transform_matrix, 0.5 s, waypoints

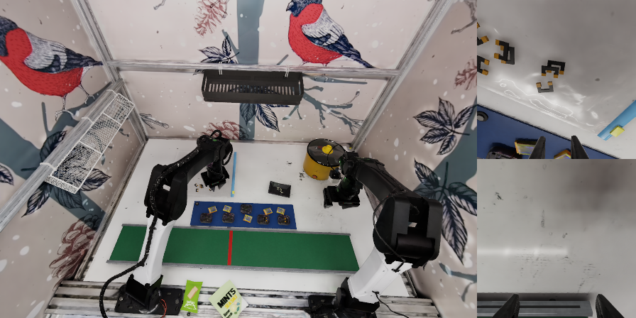R 329 -343 79, 0 0 -100, 0 -100 0, 64. L 407 136 52, -5 2 -100, 47 -88 -4, 23. Camera -82 29 809, 66 2 -75, 4 -100 1
right matrix: 1.000 -0.003 -0.001 0.329 -0.003 -1.000 -0.001 -0.343 -0.001 0.001 -1.000 0.079; gripper: 0.064
left matrix: 0.882 0.469 -0.046 0.407 0.470 -0.882 0.018 0.136 -0.032 -0.037 -0.999 0.052; gripper: 0.023

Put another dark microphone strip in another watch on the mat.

right matrix: 1.000 -0.002 0.000 0.329 -0.002 -1.000 -0.001 -0.343 0.000 0.001 -1.000 0.079
left matrix: 0.848 0.530 -0.009 0.426 0.530 -0.848 -0.003 0.158 -0.009 -0.002 -1.000 0.046; gripper: 0.024
